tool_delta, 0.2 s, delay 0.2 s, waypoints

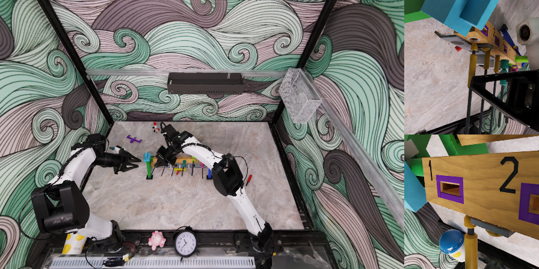R -219 758 450, -69 70 -20, 71 60 -35, 7. L -297 708 429, 74 63 24, 46 -73 51, 29. Camera 896, 1 76 65, 100 -1 0

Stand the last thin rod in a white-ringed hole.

R502499502501500500493 L499500500500499500501
